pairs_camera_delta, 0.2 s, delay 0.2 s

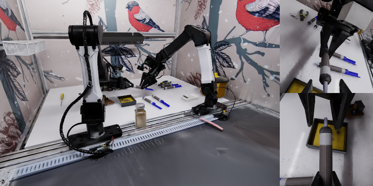R 13 -39 926, -64 76 -13, -52 -31 79, 18. L -61 -44 875, 82 12 57, 58 -8 -81, 40. Camera 390, 0 -93 -37

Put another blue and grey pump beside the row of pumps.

R: position x=+0 y=+0 z=-1 rotation rx=-0.2 ry=-0.1 rz=+0.1 grip=-18 | L: grip=-6
